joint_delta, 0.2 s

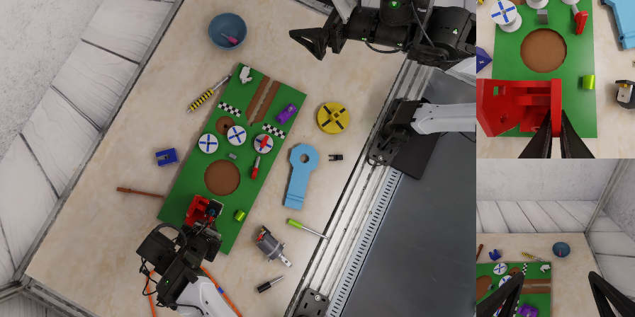R joints 0 62 62 -25 1 0, 360 -311 316, 91 -3 -42, -3 -100 1, 93. L joints -9 109 78 -53 30 79, 353 167 80, 1 -51 -86, -100 -1 0, 8. Camera 318 72 845, 6 -12 -99, -89 -46 0

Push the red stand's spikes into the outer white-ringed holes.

L501503499501499501492
